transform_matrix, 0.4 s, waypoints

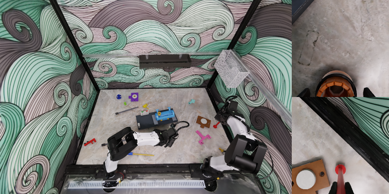R 304 -480 123, 36 -36 -86, -71 -70 -1, 10. L 213 -84 29, 40 -32 -86, -62 -79 1, 69. Camera -114 61 905, 64 1 -77, -1 -100 -2
right matrix: 0.599 -0.714 0.362 0.304 -0.618 -0.700 -0.357 -0.480 0.509 -0.010 -0.861 0.123; gripper: 0.010
left matrix: 0.678 -0.617 0.399 0.213 -0.527 -0.787 -0.322 -0.084 0.513 0.008 -0.859 0.029; gripper: 0.069

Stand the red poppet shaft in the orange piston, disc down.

right matrix: 0.619 -0.696 0.364 0.301 -0.603 -0.718 -0.348 -0.470 0.503 -0.004 -0.864 0.162; gripper: 0.000
left matrix: 0.678 -0.619 0.397 0.200 -0.531 -0.785 -0.319 -0.075 0.509 0.005 -0.861 0.052
